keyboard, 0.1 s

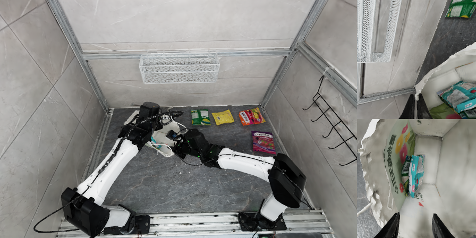R -39 700 424, -73 47 50, 46 -21 87, 44. L -114 573 510, 3 50 87, 33 81 -48, 3. Camera 903, -1 77 64, 100 1 0

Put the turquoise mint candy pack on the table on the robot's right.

R> a11 f7 w6 k1 q1 x1 L> x3
